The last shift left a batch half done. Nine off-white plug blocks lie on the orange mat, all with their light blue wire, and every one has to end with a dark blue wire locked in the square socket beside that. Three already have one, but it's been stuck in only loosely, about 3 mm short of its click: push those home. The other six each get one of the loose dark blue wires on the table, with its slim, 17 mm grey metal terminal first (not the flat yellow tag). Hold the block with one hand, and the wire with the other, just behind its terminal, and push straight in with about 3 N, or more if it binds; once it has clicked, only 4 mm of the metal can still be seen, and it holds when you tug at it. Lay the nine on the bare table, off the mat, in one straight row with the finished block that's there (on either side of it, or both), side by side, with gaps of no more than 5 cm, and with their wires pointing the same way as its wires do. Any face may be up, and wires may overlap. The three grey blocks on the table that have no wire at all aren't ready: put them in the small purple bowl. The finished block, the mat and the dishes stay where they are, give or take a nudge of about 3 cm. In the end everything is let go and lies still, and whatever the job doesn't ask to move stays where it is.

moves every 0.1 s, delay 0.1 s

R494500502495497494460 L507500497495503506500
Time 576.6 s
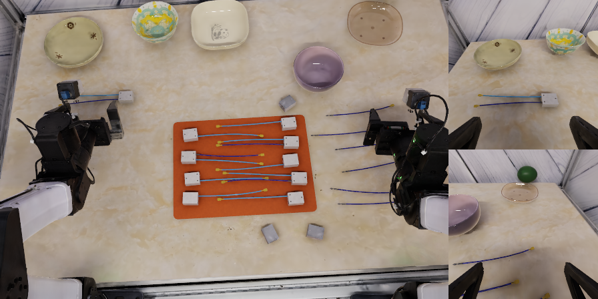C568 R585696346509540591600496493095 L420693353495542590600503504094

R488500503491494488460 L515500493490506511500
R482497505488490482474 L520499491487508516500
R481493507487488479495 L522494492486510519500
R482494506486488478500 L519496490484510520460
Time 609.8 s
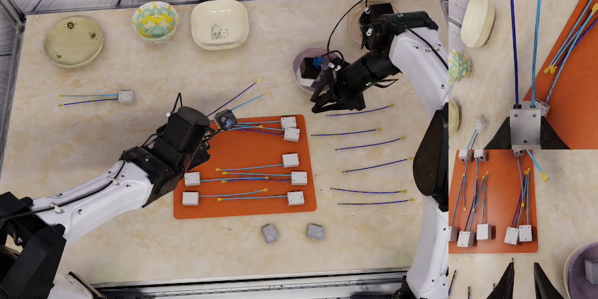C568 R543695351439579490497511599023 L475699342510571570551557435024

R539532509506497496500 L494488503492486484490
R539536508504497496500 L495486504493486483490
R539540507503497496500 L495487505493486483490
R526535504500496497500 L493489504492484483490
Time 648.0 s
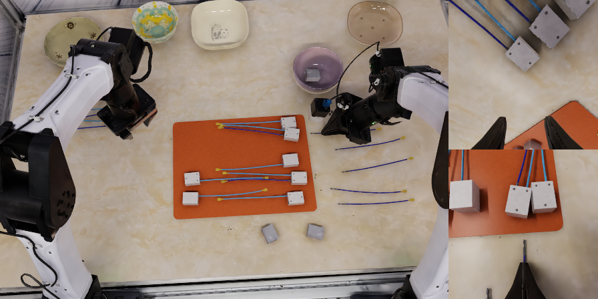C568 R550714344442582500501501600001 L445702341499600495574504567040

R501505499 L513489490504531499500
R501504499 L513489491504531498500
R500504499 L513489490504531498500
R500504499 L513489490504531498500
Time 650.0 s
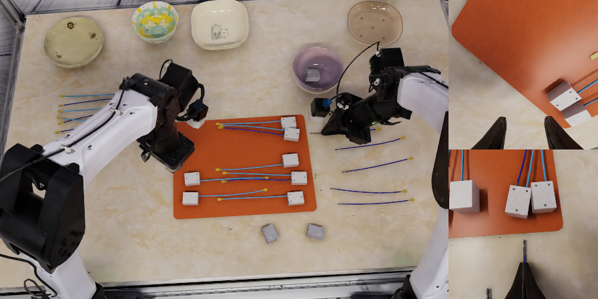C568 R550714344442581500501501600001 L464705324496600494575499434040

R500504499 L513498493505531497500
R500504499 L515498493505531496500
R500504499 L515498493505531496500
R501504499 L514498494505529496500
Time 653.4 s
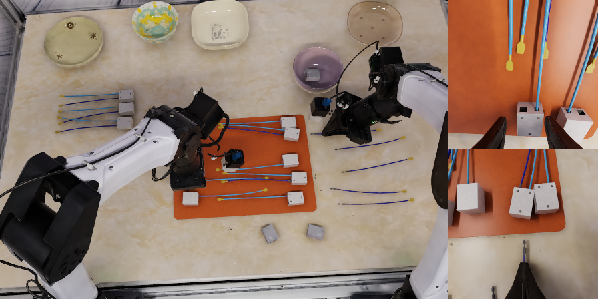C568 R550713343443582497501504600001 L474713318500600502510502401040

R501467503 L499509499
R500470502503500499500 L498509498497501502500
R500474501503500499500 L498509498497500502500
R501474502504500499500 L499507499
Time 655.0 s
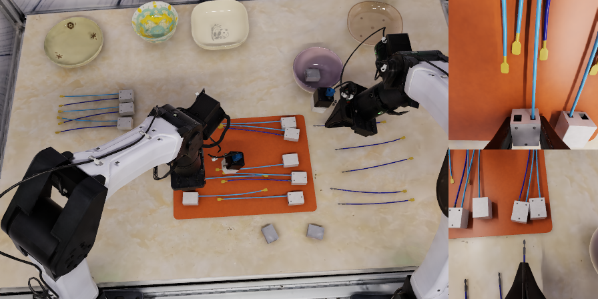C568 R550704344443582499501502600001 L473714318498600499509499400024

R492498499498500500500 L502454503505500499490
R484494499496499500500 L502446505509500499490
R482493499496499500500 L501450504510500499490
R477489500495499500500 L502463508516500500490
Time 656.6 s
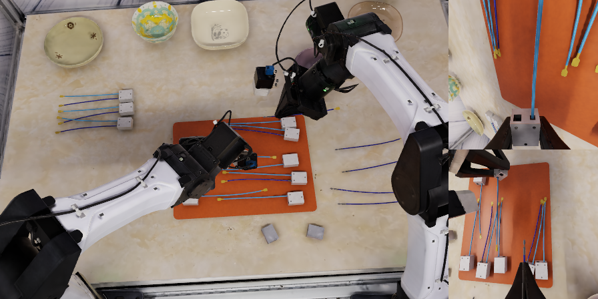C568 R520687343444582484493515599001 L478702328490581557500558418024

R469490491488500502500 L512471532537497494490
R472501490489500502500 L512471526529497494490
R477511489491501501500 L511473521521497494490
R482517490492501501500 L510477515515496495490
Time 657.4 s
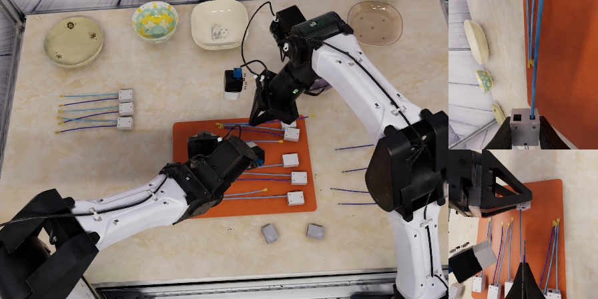C568 R507688338445580475492525597001 L482699335491562578499578438024

R489509501 L507481509508497495490
R489509500498500502500 L509481508508497495490
R488505501 L511482508508497495490
R488504501 L512483508508497495490
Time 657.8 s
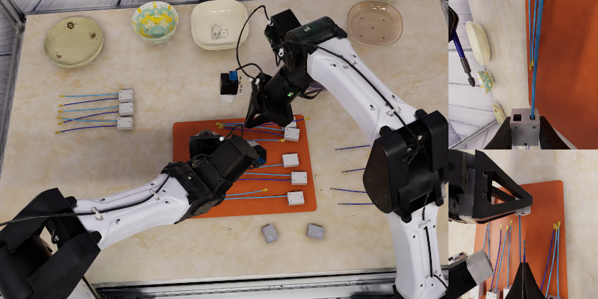C568 R505689338445580475492525597001 L483699335491561578499579438024

R490505501 L508484507507496495490
R493506501498501502500 L505484507507496495490
R495506502498501502500 L503484507507496495490
R495506502 L502484507507496495490
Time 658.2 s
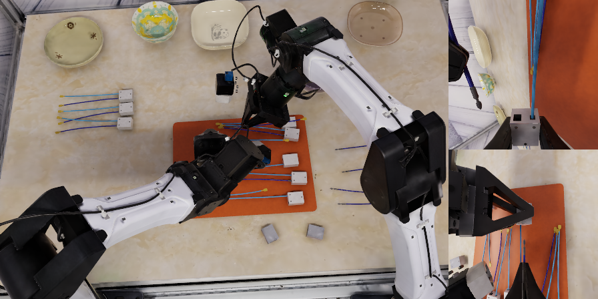C568 R503689338445580475492525597001 L485699336492561579498579439024

R495506501 L503484507507496495490
R495506501 L503484507507496495490
R496506501 L503485506506497495490
R497504501 L503488505505498495490
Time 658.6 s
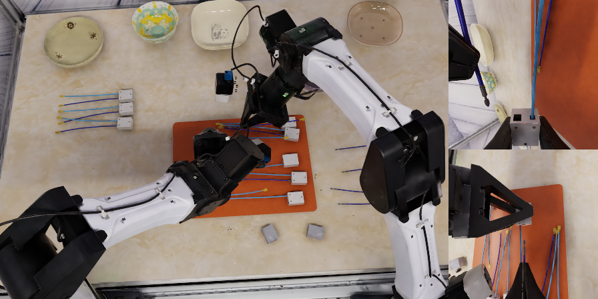C568 R503690338444579475493525596001 L485697336490559580500580441024

R498502500 L503491503503499496490
L502493502502499497490
R499498501 L501494501
L501495500
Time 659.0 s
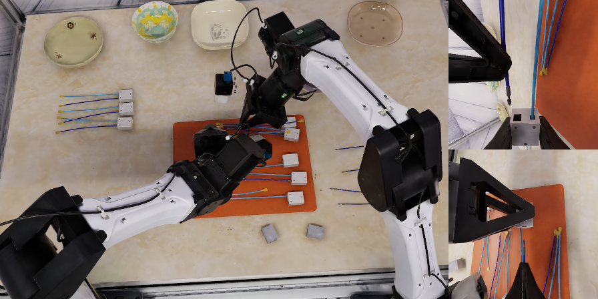C568 R502691338444578474493526596001 L485696337491557582503582443024

L501496500
L501497500
hold
hold
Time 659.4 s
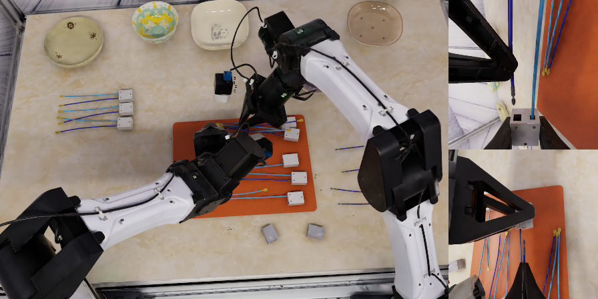C568 R502691339443578474492526596001 L486695337491556582504583444024

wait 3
L503500500
L506500501
L508500502
L504504501
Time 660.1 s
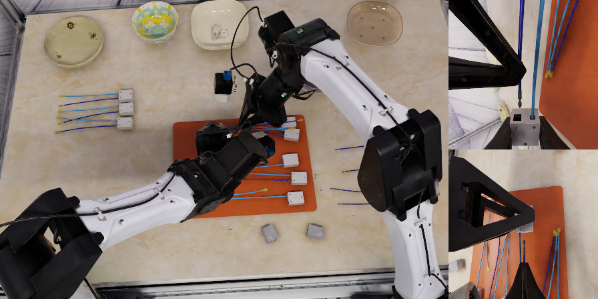C568 R502690339443578474492526596001 L487693338492555583505583445024

L500509499498500503490
L497512498497500504490
L496513498497500504490
L496513498497500504490
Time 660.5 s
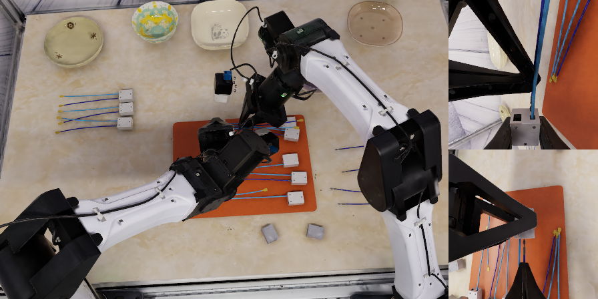C568 R502690338444578474492526596001 L489691339493555583506584446024

L496513498497500504490
L497512498497500504490
L497511499498500503490
L498507499
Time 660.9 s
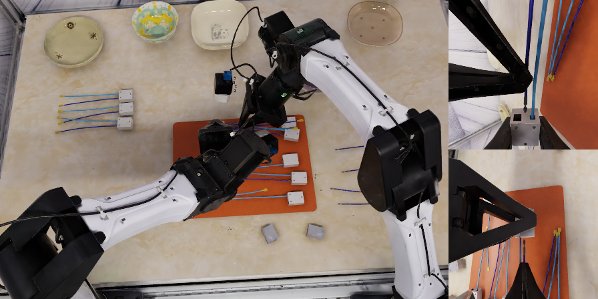C568 R502690338444578474492526596001 L488693338492556582505583444024

L499503500
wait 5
L502502499
L505503499
L505502500
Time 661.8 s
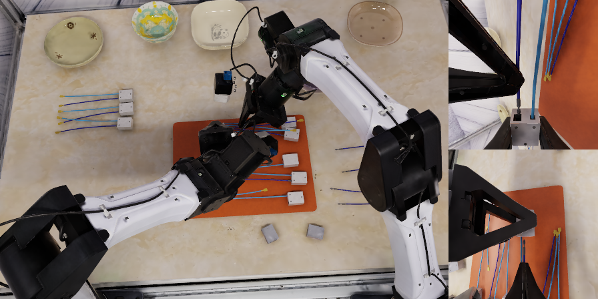C568 R502690338444578474492526596001 L488694338492557582504582444024

L505500500
L504496501
L504494501
L504494501
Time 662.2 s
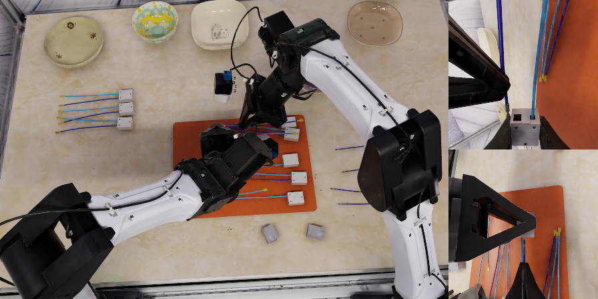C568 R502690338444578474492526596001 L489696338491557581502582443024

L504494501
L504494502
L503495502
L501496502
L501498501
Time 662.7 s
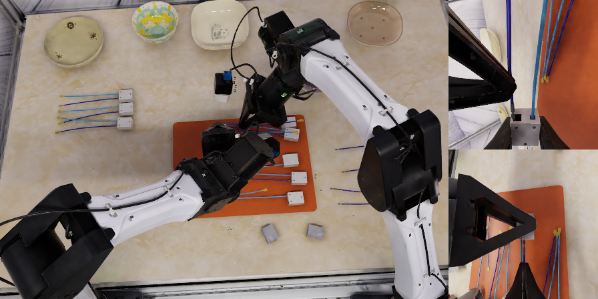C568 R502690338444578474492526596001 L489695338491557582503582444024

hold
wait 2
R497500500
R494500500
R492500500
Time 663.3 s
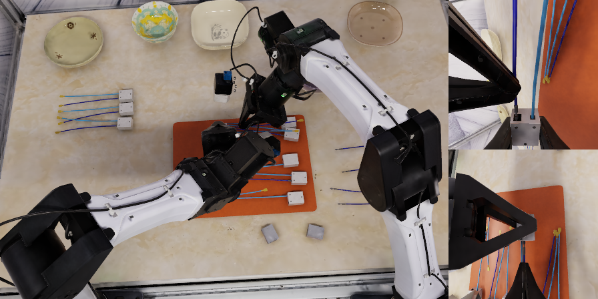C568 R502690338444578474492526596001 L489695338492556582504583444024

R490500500
R489498499500499502500 L504499499500501499490
R488496499501499503500 L509498499500502497490
R486495498501498505500 L513497499500503495490
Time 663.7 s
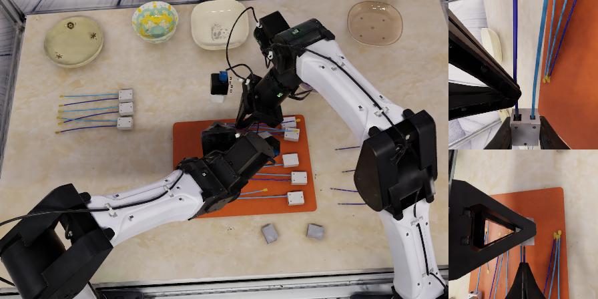C568 R500691338444579474493526596001 L489695338491556582503583444024

R484494498502498506500 L518496499500504493490
R484494498501498506500 L517496499500504494490
R485494497501498506500 L517496500500504494490
R485494497501498506500 L517496500500504494490
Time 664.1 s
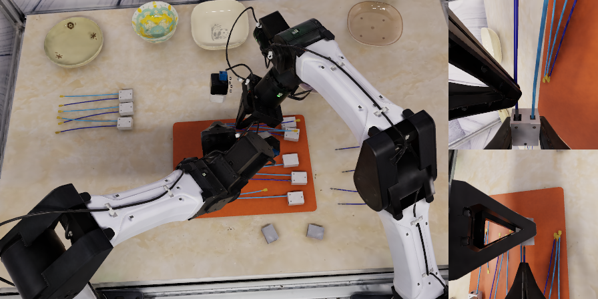C568 R500691338444579474493527596001 L489695338491556582504583444024

R485494497501498506500 L517496500500504494490
R485494497501498506500 L517496500500504494490
R485494497501498506500 L517496500500504494490
R488496498501498504500 L512497500500503496490
R493497498500499503500 L508498500500502498490
R498498498500500501500 L503499500500501499490
R500499499 L500500500500500500490
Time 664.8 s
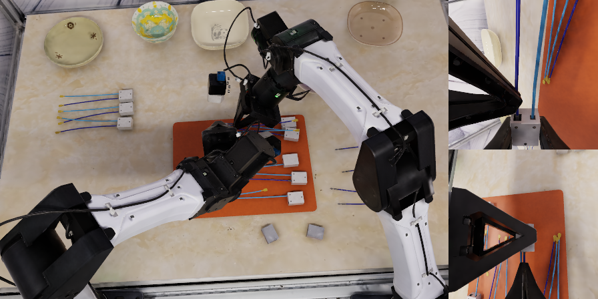C568 R499691338444579474492526596001 L490695338491556582504583444024

R502500499499500499500 L497500500500500501490
R504501499 L494501500500499502490
R505501499499501498500 L494501500500499503490
R505501499 L494501500500499503490
R504501499 L494501500
R504501499 L494501500
R505501499 L494501500
R504501499 L494501500
R504501500 L495502500
R504501500 L495502500
R504501500 L495502500
R504501500 L495502500
R503501500 L495501500
R503501500 L495502500
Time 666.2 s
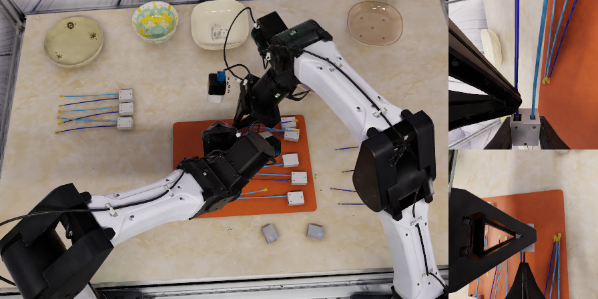C568 R499691338444579474493526596001 L490695338491557582503582444024

R503501500 L496502499
R503501500 L496502499
R503501500 L496501499
R503501500 L496501499
R503500501 L497501499
R503500501 L497501499
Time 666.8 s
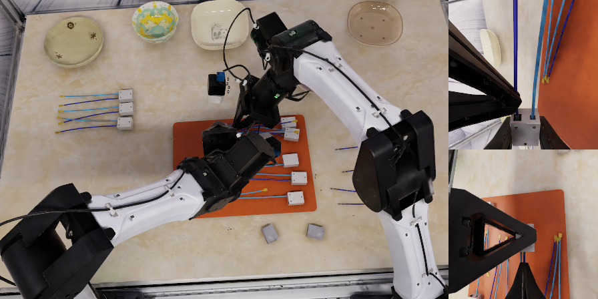C568 R499691338444579474493526596001 L490695338491557582503582443024

R503500501 L497501500
R503500501 L497501500
R503500501 L498501499
R503500501 L498501499
R502500500 L497500500
L497500500
L497500500
L497500500
R499499500501499500514 L500500500500499499490
R498498500501499501513 L502499500501500499490
